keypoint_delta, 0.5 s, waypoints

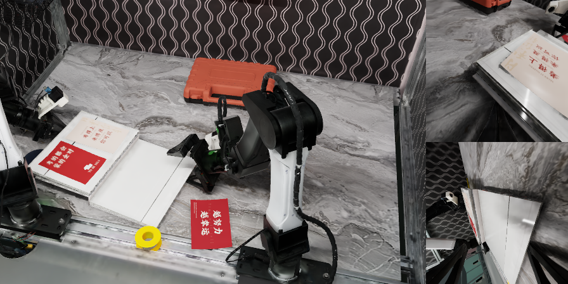R -83 888 831, -80 50 33, 46 87 -20, 93. L -412 914 985, 81 57 14, 30 -20 -93, 0. Camera 938, 0 70 72, 100 0 0

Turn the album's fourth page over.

R494495503497496500501504499 L500500500
